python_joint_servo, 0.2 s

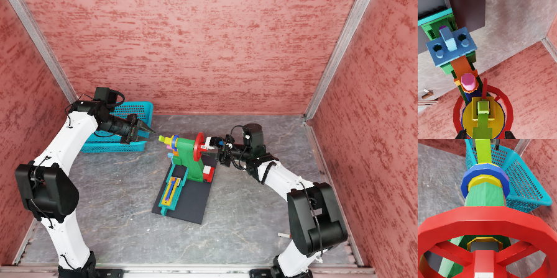R joints 16 94 57 13 -51 -44, 379 -62 211, 35 90 -27, 88 -21 43, 28. L joints -5 111 108 -65 49 -82, 415 135 235, 16 -77 -62, 87 -19 46, 27. Camera -123 -66 882, 63 -1 -78, 0 -100 1
right.servo_j([0.277, 1.634, 0.998, 0.230, -0.887, -0.768])
right.gripper.move(0.028)
left.servo_j([-0.092, 1.942, 1.888, -1.135, 0.848, -1.429])
left.gripper.move(0.027)

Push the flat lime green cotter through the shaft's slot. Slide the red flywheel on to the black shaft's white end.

right.servo_j([0.267, 1.668, 1.071, 0.120, -0.949, -0.634])
right.gripper.move(0.017)
left.servo_j([-0.091, 1.917, 1.910, -1.195, 0.887, -1.390])
left.gripper.move(0.026)
